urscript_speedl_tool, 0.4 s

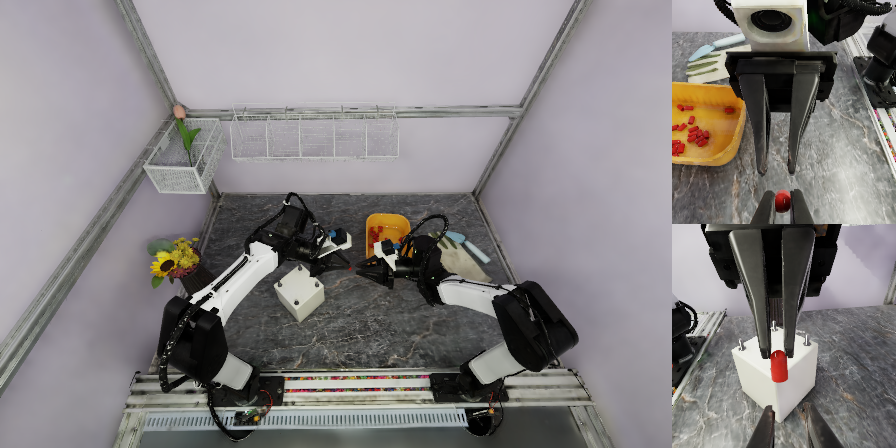R 68 691 395, -99 11 4, 4 5 100, 21. L 22 657 392, 87 49 -3, -2 -2 -100, 8. Camera 877, 0 78 63, 100 0 0

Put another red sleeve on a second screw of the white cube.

speedl(in_tool([-0.006, 0.030, -0.018, -0.24, -0.11, 0.55]), a=5) # right
rq_move(198) # right
speedl(in_tool([-0.053, 0.016, -0.056, 0.44, -0.19, -0.34]), a=5) # left
rq_move(246) # left
